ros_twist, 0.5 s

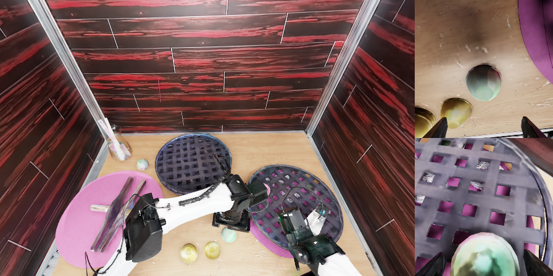R 183 -350 74, 51 -50 -70, -70 -71 0, 82. L 190 -84 83, -1 1 -100, -17 -99 -1, 76. Camera -75 -27 796, 70 3 -71, 2 -100 -3

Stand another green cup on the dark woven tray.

right_twist: {linear: {x: -0.002, y: -0.001, z: 0.001}, angular: {x: 0.00, y: 0.00, z: 0.00}}
right_gripper: {position: 0.082}
left_twist: {linear: {x: 0.001, y: -0.002, z: 0.000}, angular: {x: -0.01, y: 0.00, z: 0.00}}
left_gripper: {position: 0.076}
